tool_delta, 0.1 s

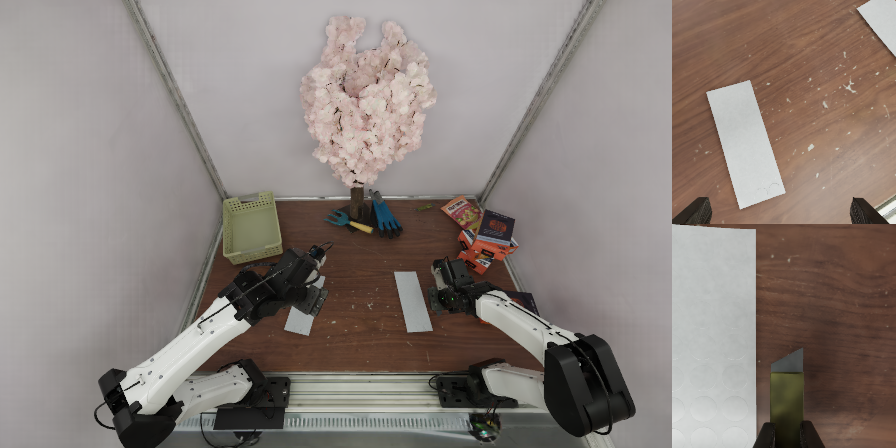R 308 836 374, -4 92 39, 100 1 7, 16. L -79 654 322, 29 83 47, 85 1 -53, 78. Camera 887, -2 77 64, 100 2 0

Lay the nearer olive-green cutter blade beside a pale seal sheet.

R489503509497500502496 L500500500500500500499
